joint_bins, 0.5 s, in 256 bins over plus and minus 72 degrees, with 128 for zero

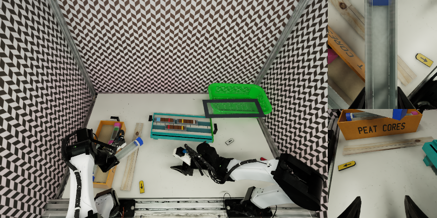R joints 52 81 25 27 -20 -12, 181 22 107, 23 85 -46, 97 -26 0, 56. L joints 20 54 48 -72 24 64, 174 299 152, 29 -31 -90, -73 -68 0, 37. Camera -129 80 883, 63 -1 -77, -1 -100 1

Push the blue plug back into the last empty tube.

128 128 128 128 128 128 154 157 118 122 126 127 121 68
